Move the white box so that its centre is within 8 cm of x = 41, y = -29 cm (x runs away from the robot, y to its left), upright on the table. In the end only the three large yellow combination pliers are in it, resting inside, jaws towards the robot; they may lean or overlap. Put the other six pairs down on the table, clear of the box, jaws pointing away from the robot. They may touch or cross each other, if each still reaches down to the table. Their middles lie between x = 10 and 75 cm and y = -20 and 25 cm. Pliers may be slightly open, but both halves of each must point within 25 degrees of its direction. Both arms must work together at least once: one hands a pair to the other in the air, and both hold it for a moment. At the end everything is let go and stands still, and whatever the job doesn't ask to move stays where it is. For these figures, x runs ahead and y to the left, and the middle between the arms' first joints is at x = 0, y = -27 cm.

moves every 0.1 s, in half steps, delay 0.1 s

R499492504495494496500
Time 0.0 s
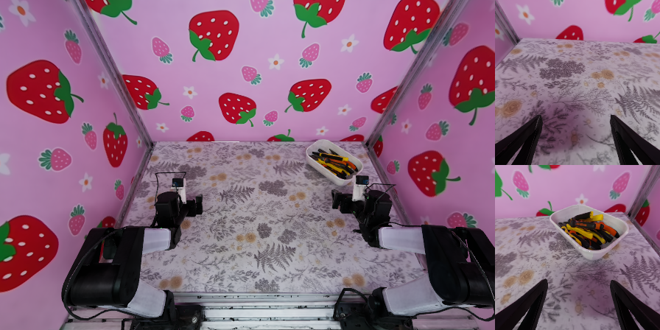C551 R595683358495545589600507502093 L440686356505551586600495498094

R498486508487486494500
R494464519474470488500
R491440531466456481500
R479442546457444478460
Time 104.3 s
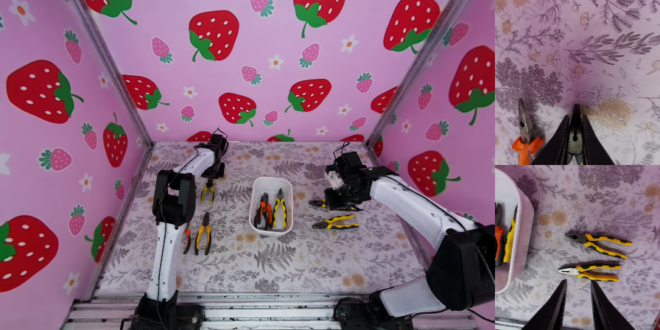C551 R575675340495597525599501517037 L456698390477593528597523502017

L500530494494500500490
L500528492
L500526492
L500524492
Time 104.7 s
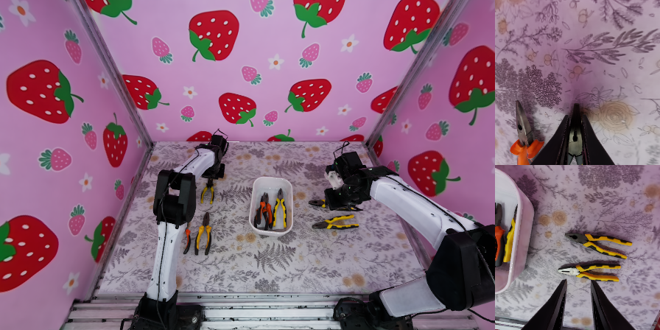C551 R575675340495597525599501517037 L456699390477593528597524501017

L500524492
L500524492
L500524492
L500522492
L500520492
L500520492
L500516492496500501514
L500512494496500499514
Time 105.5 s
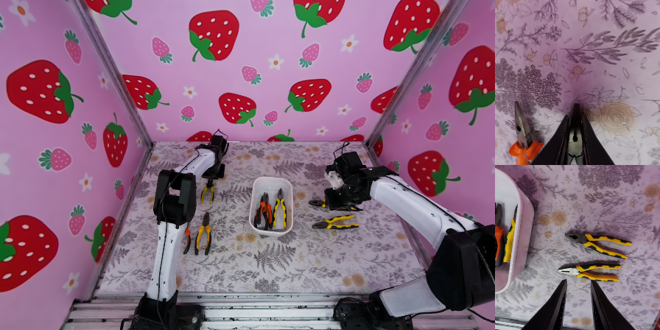C551 R575675340495597525599501517037 L456700390477593528597524501017

L501500496496500499512
L508492496495500496500
L514456490495500494500
L520420483495500494500
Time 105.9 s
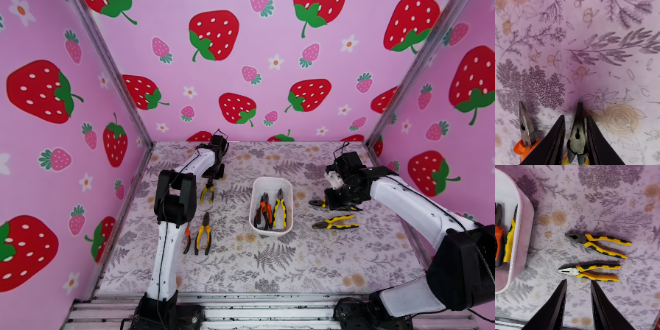C551 R575675340495597525599501517037 L455699390474593527596526501029

L540384473497502495510
L561358466502502494510
L587358449502504494505
L602360435504504495500
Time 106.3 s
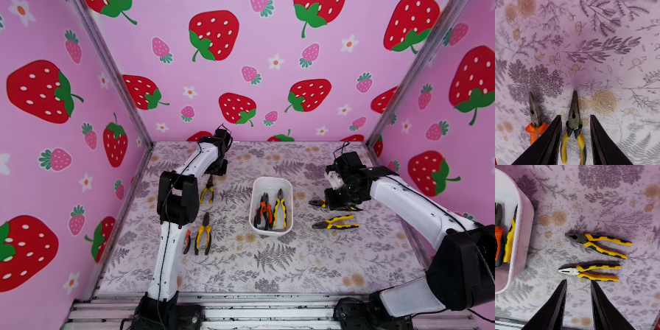C551 R575675340495597525599501517037 L461690388475594525597526499039

L617380427506502494500
L622402423510500495500
L627424422512500495500
L626436424512498495500
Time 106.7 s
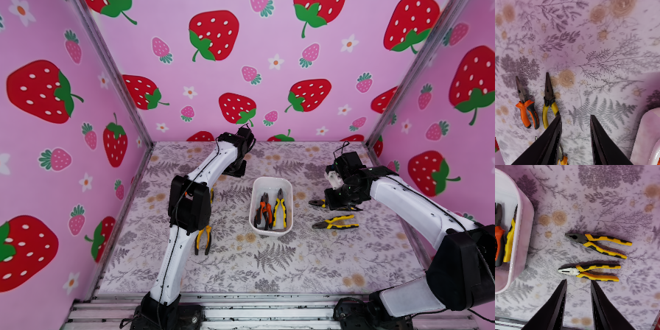C551 R575675340495597525599501517037 L482681378478594526597525493039

L622444425513498493500
L619446428514496494500
L606460443512494495500
L594476452509494497500
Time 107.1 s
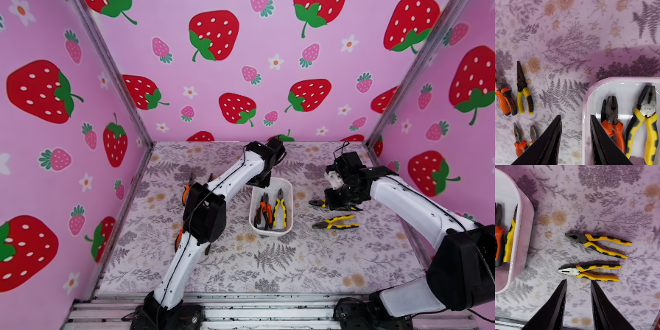C551 R575675340495597525599501517037 L502680367480594528596524489039

L566518464502492501500
L538550466496492507500
L517546474493492508500
L511530485498492506500
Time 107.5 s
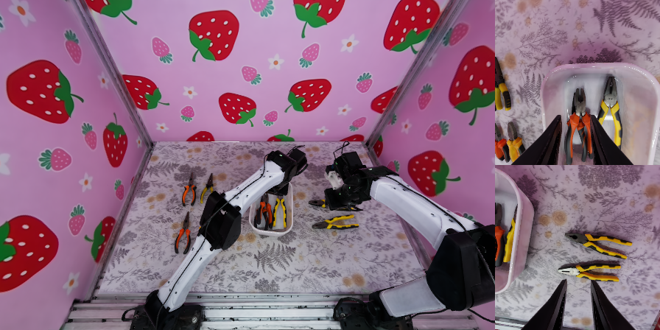C551 R575675340495597525599501517037 L519684360481593530596524488039

L506498495502494501500
L503478499504494499500
L501468503507496498500
L498470499504496499500
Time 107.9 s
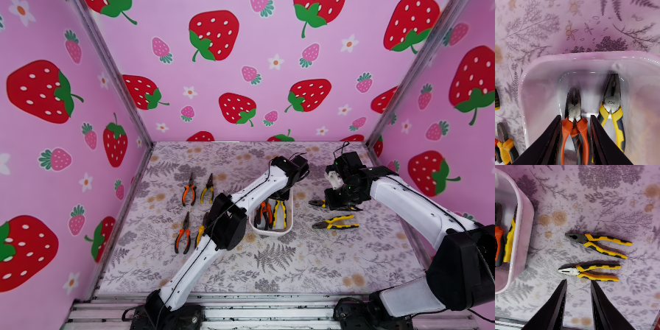C551 R575675340495597525599501517037 L520689359479594528596525490039

L495476496
L495476496
L495478496
L494480494
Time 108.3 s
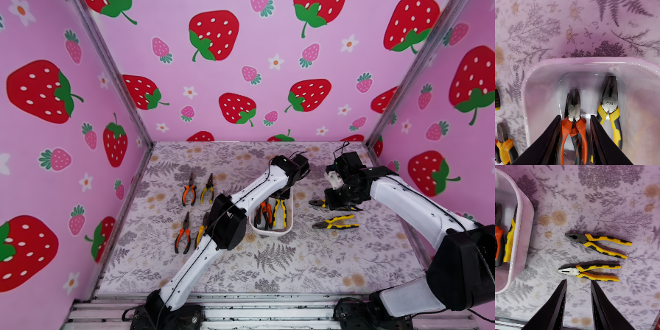C551 R575675340495597525599501517037 L521689360479593529596525490039

L495480494
L495480494
L495480496
L495480494
L495480494
L495478496
L495478496
L495478496
L495478496
L497478497
L497480497
L499480497
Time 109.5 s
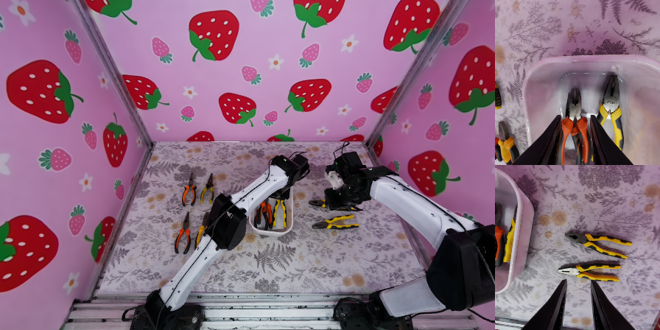C551 R575675340495597525599501517037 L520688359478593529596525490039

L497482497
L497482497
L497482497
L499482497
L499482497
L496486499
L494488498
L487496500
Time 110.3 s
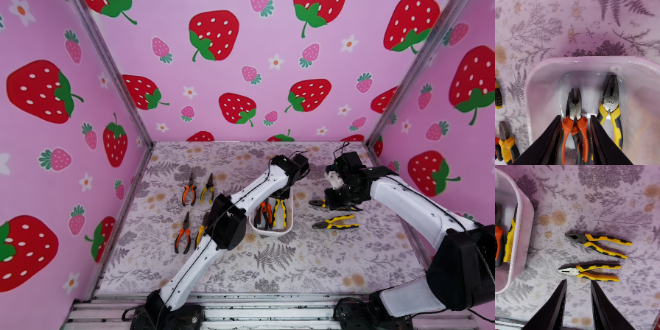C551 R575675340495597525599501517037 L520688359478593529596525491039

L483502501
L485498508
L492482519509500490500
L499470525512500487500
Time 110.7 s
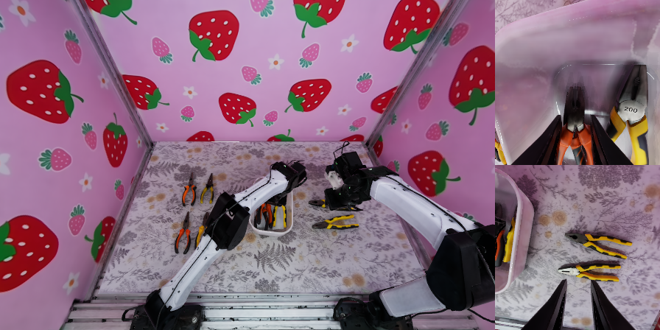C551 R575675340495597525599501517037 L517697357473593524595530489039

L497474522510500488500
L499474518509502490500
L497478516507502490500
L497482516507502492500
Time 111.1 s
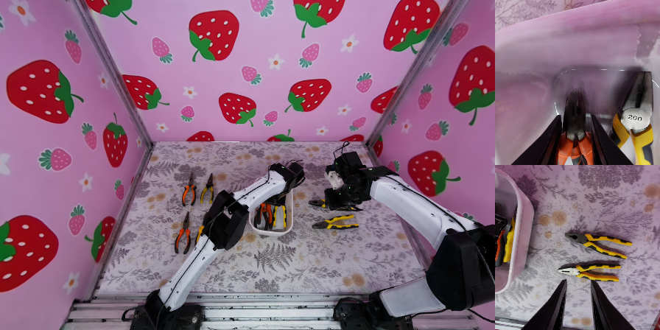C551 R575675340495597525599501517037 L517699358475593526595528490039

L495488517506500494500
L495494517504500493500
L493494515504500493500
L493500517504500495500
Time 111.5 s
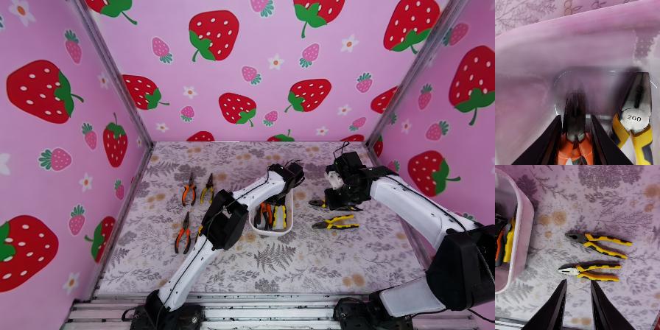C551 R575675340495597525599501517037 L517699359476593528596527490039

L491506516504498495500
L491504516
L491504514
L491504514
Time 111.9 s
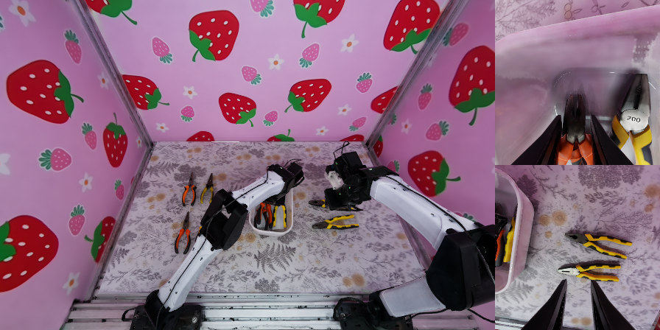C551 R575675340495597525599501517037 L517699359477593528596527490039

L490504512
L491504510
L491504510
L491504510
L491504510
L491504510
L491504510501500498461
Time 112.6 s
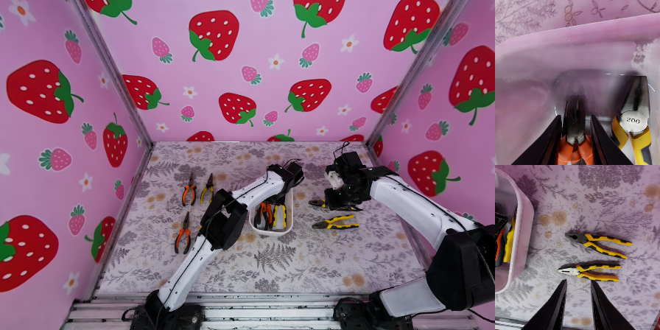C551 R575675340495597525599501517037 L517699359477593529596526490039

L491504510501500498461
L489502507501500498477
L492502506499500497477
L490502505499500497477
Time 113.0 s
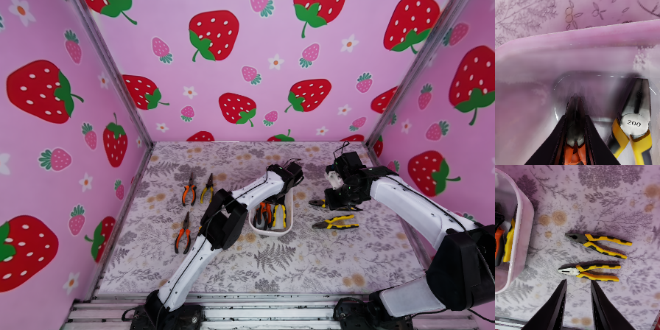C551 R575675340495597525599501517037 L517699360478593529596526490024

L490502505
L490502505
L492478504
L493456502500498494490
L496426501500498492490
L497396501504496489490
L499368496505496485490
L497354491505494483490
L490340470509490471490
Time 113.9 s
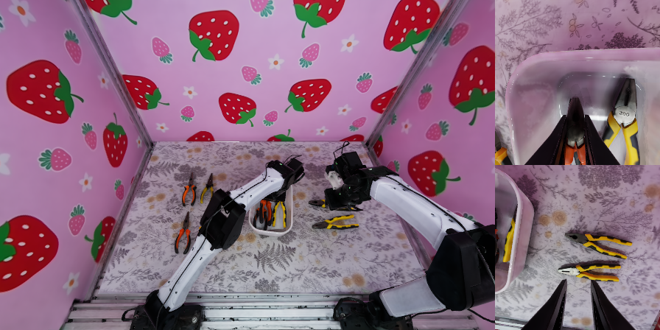C551 R575675340495597525599501517037 L517694360479593529596525491023

L485324454514486460490
L482332449516486457490
L493352460520486456490
L509398486518490464490
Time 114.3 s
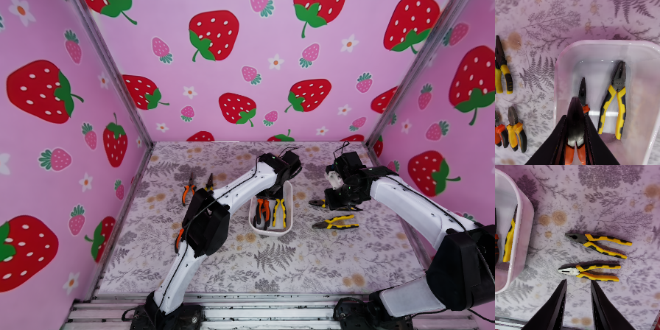C551 R575675340495597525599501517037 L513679353484595528598518495023

L511440497512492474490
L511460504508496481490
L508462502507498483490
L506460502507498485490
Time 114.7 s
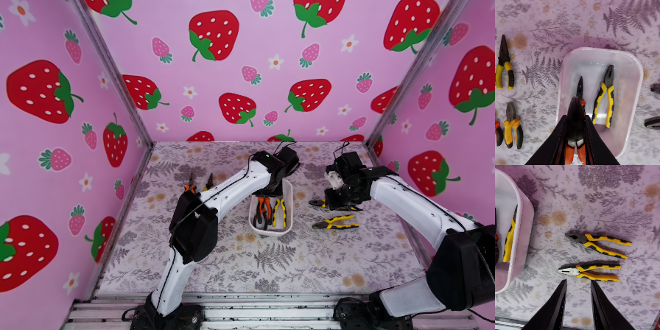C551 R575675340495597525599501517037 L513672351493594532600508500023

L506458502507498485490
L506454502509498486490
L506454502509498486490
L506454502509498486490
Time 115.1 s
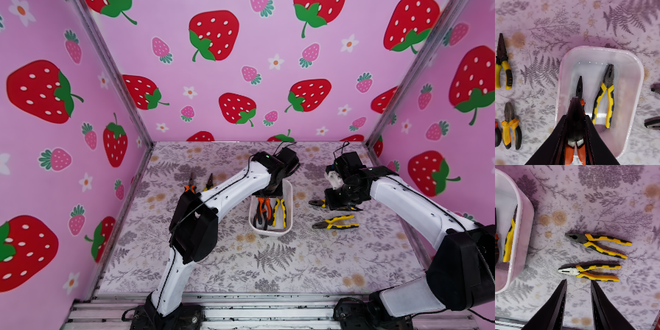C551 R575675340495597525599501517037 L513673351493595532600507500023

L503454503508498488490
L503452503508498488490
L503452503508498488490
L503452503508498488490
L503452503508500488490
L503452503508500488490
L504454501508500488490
L506454502508500488490
L506454502508500488490
L504454501508500488490
L504454501508500488490
L504454501508500488490
L504454501508500488490
L504454501508500488490
L504458501505500489490
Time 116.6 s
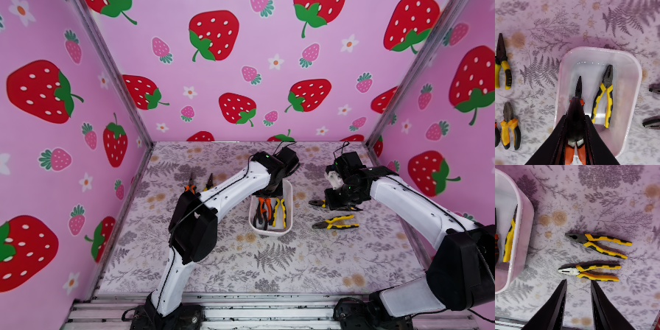C551 R575675340495597525599501517037 L514671351494594532600506501023

L504472501504500493490
L504490501
L504502501
L503502503
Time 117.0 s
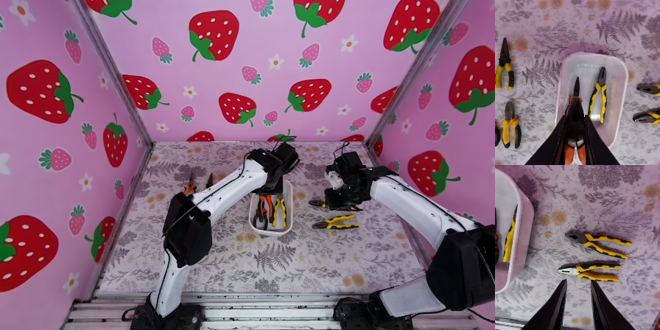C551 R575675340495597525599501517037 L514667351498594535600502501023

L503502503
L487506515
L473508527499500497490
L438516558499500496490
L408522582500502494490
L393526595502504492490
L398528600502508492490
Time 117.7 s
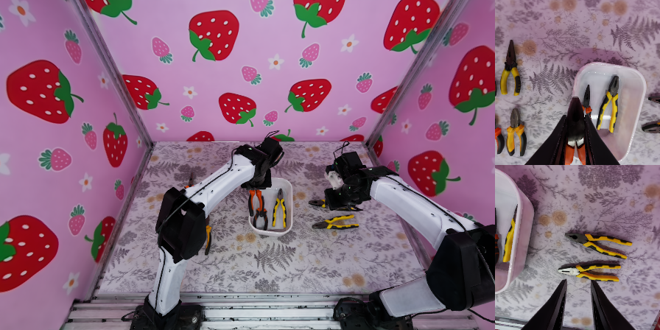C551 R575675340495597525599501517037 L502670359498595532600500505023

L417542592505512491490
L432560586503514490490
L441594576500516494490
L447618571497514495490
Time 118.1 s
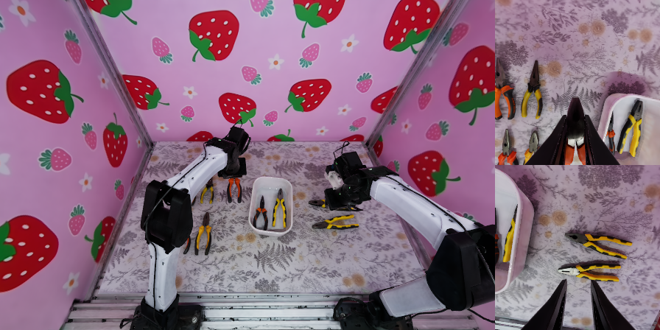C551 R575675340495597525599501517037 L483673373502594535600495508023

L463632558497514497490
L474632544497512497490
L493612529499512497490
L506592523501510496490
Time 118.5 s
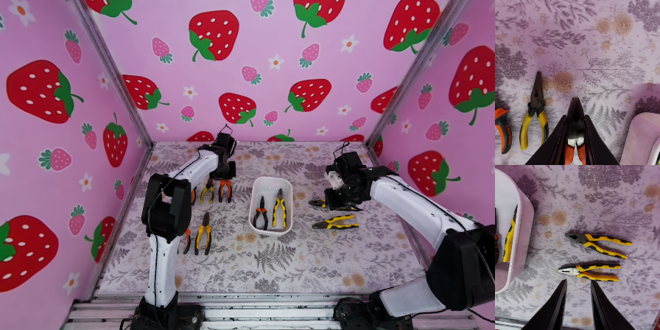C551 R575675340495597525599501517037 L474689381503594533600495506023

L514576517501510496490
L513572512501508498490
L510568509498506499490
L507564504498506499490
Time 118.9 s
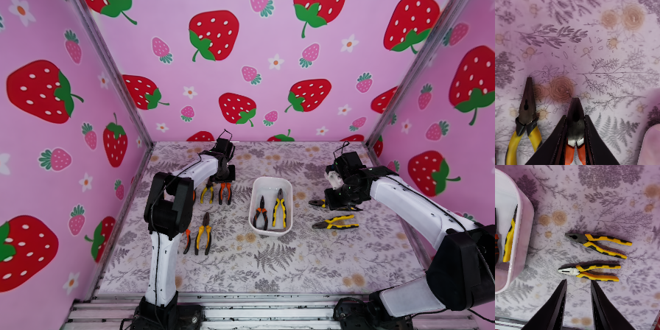C551 R575675340495597525599501517037 L475695383505594535600493504023

L506556502496506501490
L506548500496506501490
L506544502496504501490
L506542502496504501490
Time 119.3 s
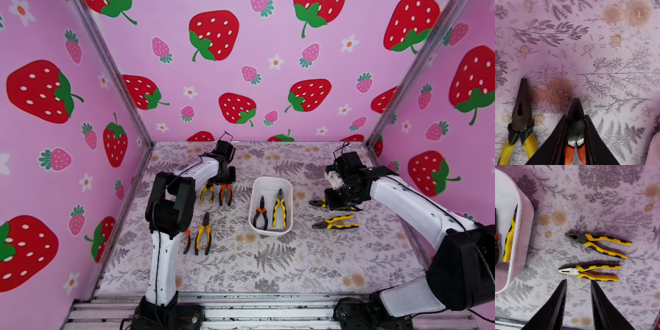C551 R575675340495597525599501517037 L475698383505593536600493504023

L506542500496504501490
L504544499496504501490
L504544499496504501490
L505544497494504500490
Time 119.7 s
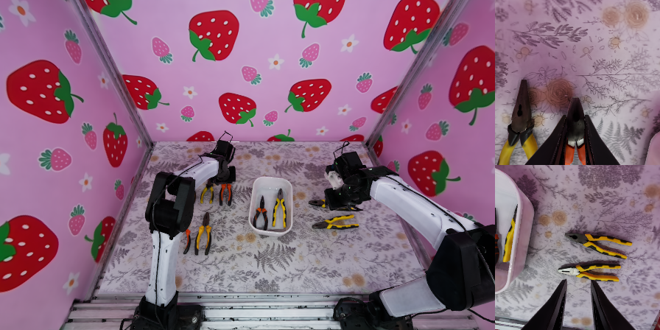C551 R575675340495597525599501517037 L475697383506593536600493504023

L503544497493504502490
L505544497493504502490
L505542497493504502490
L505544497493504502490
L505542497494504500490
L505542497494504500490
L505542497494504500490
L505542497494504500490
L505542497493504502490
L503536497495504503490
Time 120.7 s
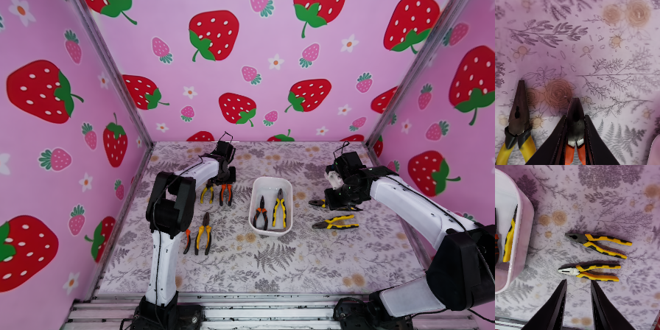C551 R575675340495597525599501517037 L475699383506593535600493504023

L503520499
L503516499
L503516499
L503518499
L503516499
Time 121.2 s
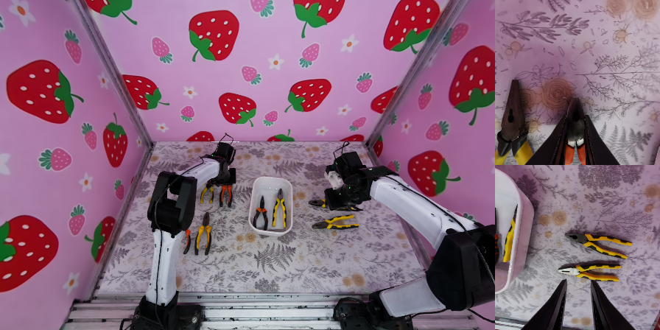C551 R575675340495597525599501517037 L475701383506594535600493503023

L503516499
L503516499
L503514499498502499514
L501512498498502499514
L501504498497502501513
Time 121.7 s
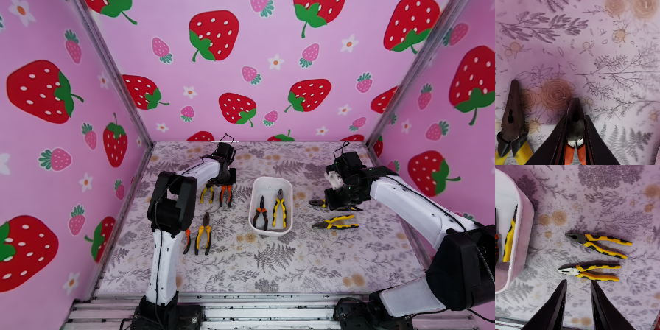C551 R575675340495597525599501517037 L475701383506593535600492502029

L496498492
L494464486
L494428479
L506394466495500503496
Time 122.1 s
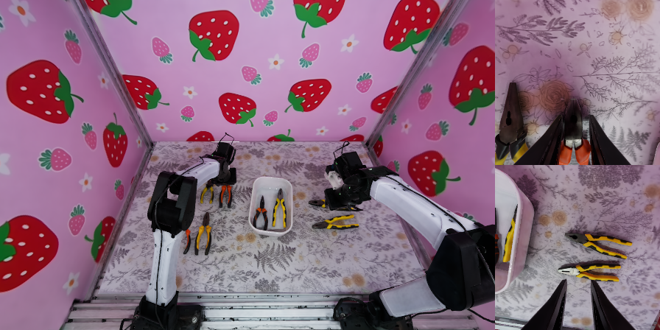C551 R575675340495597525599501517037 L475700383507594535600492501036

L521364460496502505500
L550350446496504507500
L568352435495504511500
L582394412486502519500
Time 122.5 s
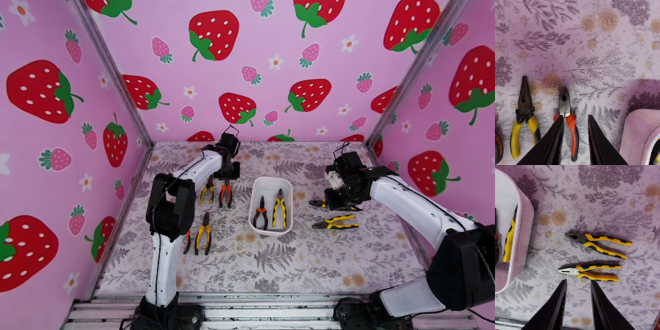C551 R575675340495597525599501517037 L482685380507594534600494497033

L583434394480502523500
L577472388477500528500
L570504390475498532500
L552536407476494530500
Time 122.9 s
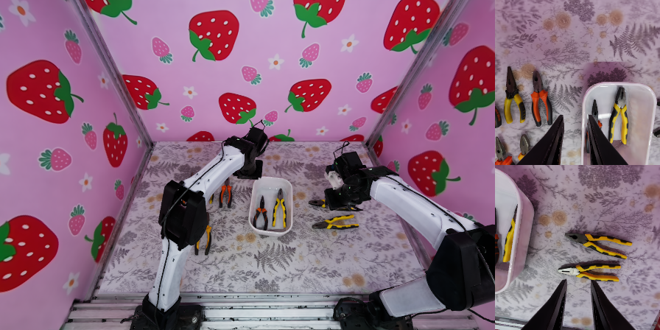C551 R575675340495597525599501517037 L503672368505595531599499489033

L537554419478492529500
L517564438485490522500
L509564457490488518500
L500554473496488513500
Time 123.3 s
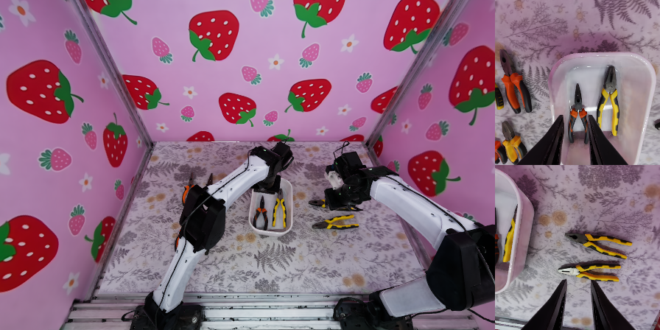C551 R575675340495597525599501517037 L514680357497597522599507486033

L498550480499490510500
L491536487500492508500
L488520492500492508500
L486506498500492506500
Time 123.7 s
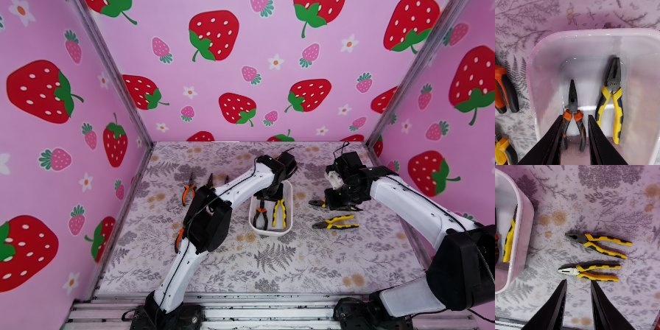C551 R575675340495597525599501517037 L516687354494598521599508487033

L484504497500494508500
L484504497500494508500
L483504495500494508500
L483504495500494508500
L483504495499494510500
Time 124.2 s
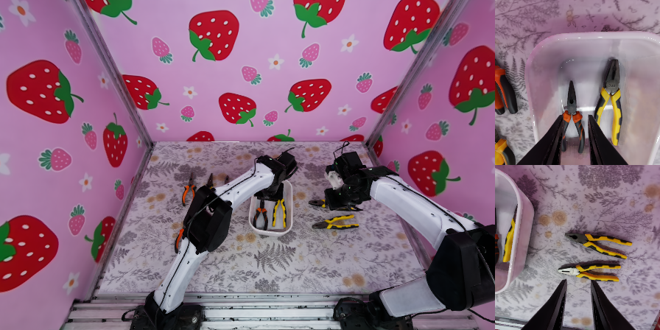C551 R575675340495597525599501517037 L517687354495598522599508488033

L481504494499494510500
L481504492497494510500
L481504492497494510500
L481504492497494510500
L483504493497494510500
L481504492497494510500
L483502493497494510500
L483500493498494508500
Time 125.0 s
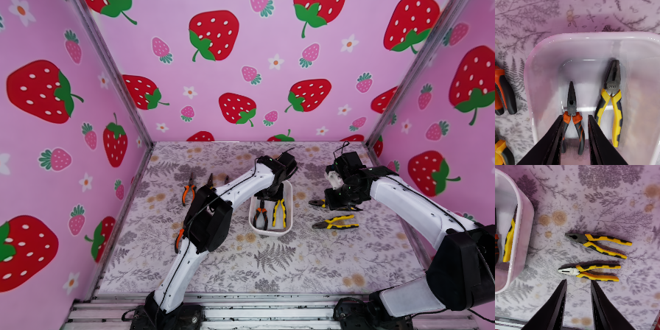C551 R575675340495597525599501517037 L516687355495597522599508488033

L483500493498494508500
L481500492500496508500
L481500492498496508500
L481500492497496510500
L481500492497496510500
L481500492497496510500
L481500492497496510500
L481500492497496510500
L481500492497496510500
L483500493498496508500
L487500494498496506500
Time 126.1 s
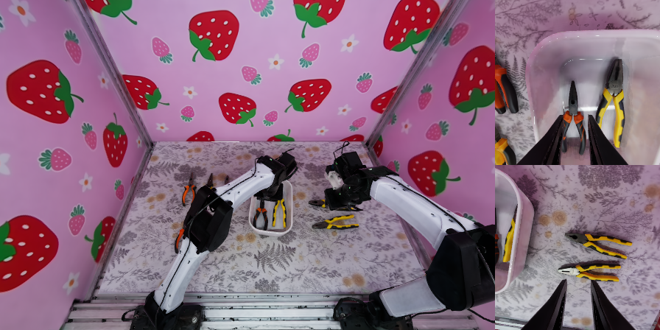C551 R575675340495597525599501517037 L516687354493597521599510489033

L493500496
L494498498
L496498499
hold
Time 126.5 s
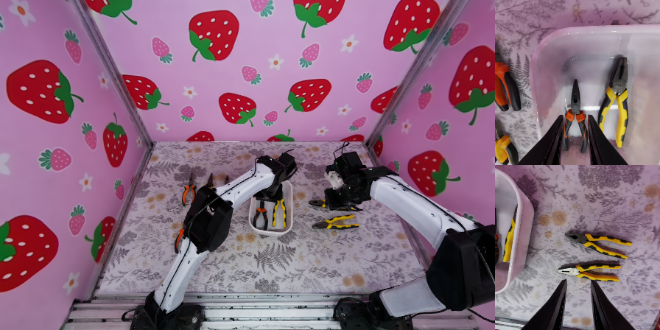C551 R575675340495597525599501517037 L515687354491597521599511490033

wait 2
L496504501
L496506501
L493516502
L491526503
L490538505
L489546507
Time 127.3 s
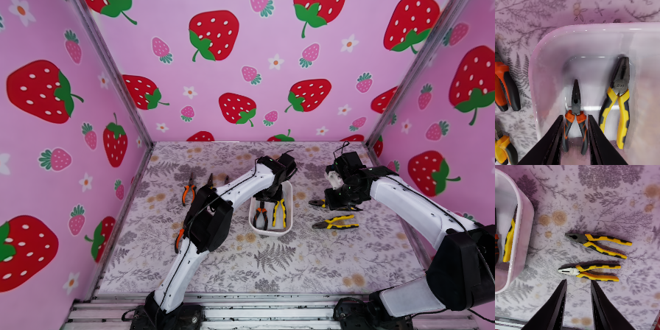C551 R575675340495597525599501517037 L514689354491597520599512490033

L493548508
L495550511
L495540511
L495534511
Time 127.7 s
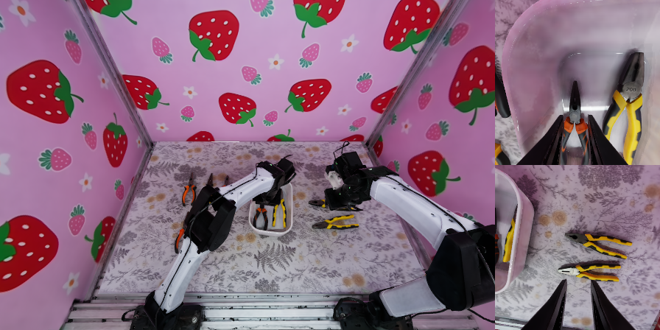C551 R575675340495597525599501517037 L514695353490598520599512490033

L493530510
L493528508
L491530508
L492526506
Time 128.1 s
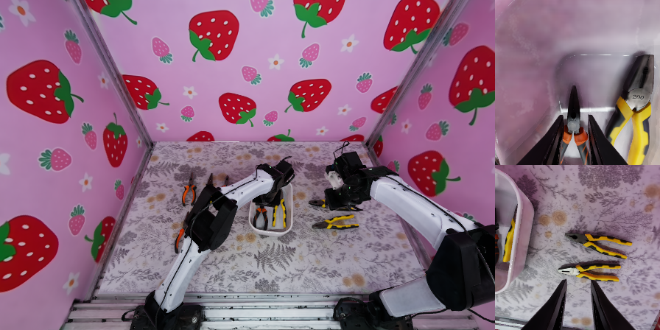C551 R575675340495597525599501517037 L514698354491597521599511490033

L490526505
L490528505
L491526503
L491522503
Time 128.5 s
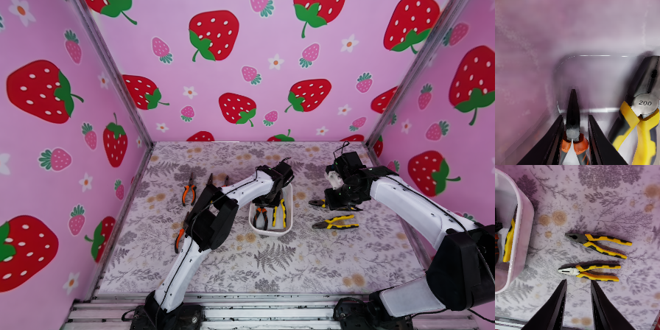C551 R575675340495597525599501517037 L514700355491597521599511491033

L491520503
L491520503
L491520503
L491520503
L491520503
L491520501
L491520501
L491520501500502500467
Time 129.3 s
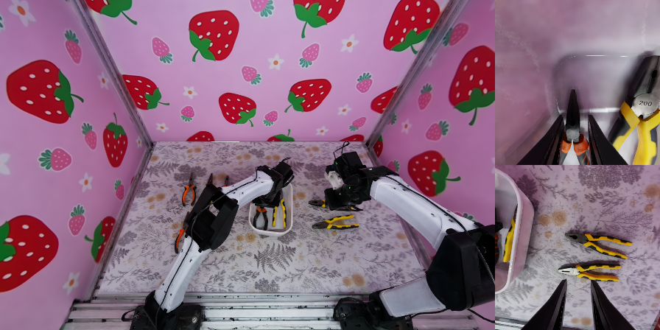C551 R575675340495597525599501517037 L514700355491597521599511490033

L491520501500502500467
L488518498497502501482
L488518498497502503482
L488518498497502503482
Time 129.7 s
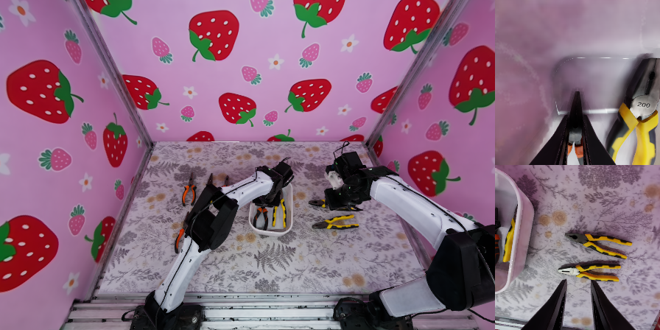C551 R575675340495597525599501517037 L514700355492597522599511490018

L488518498
L488518498
L488492498497500501490
L490466497
L490438497500498500490
L494406498
L498382499506496495490
L500366500508496494490
L493352487514490488490
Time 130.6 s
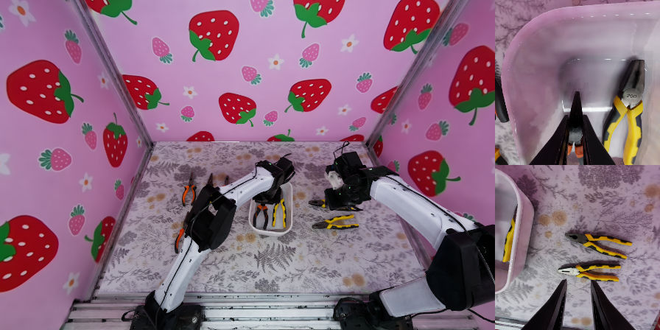C551 R575675340495597525599501517037 L514693355491597521599511490018

L488336477520486483490
L483340474523484480490
L485358474525484480490
L492406479517488486490
